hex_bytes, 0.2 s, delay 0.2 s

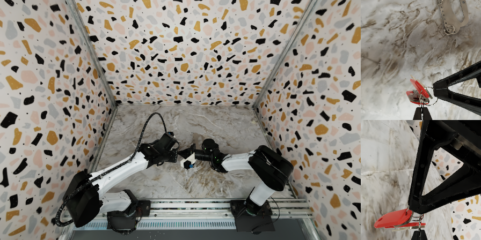R 14 746 391, -94 26 22, -11 -84 52, 2. L -20 737 374, 35 83 43, 93 -26 -25, 2. Camera 874, 2 76 64, 100 -3 0

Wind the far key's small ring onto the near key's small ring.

8088037FB7FD8067FBFFF7F8809804800800800FFF
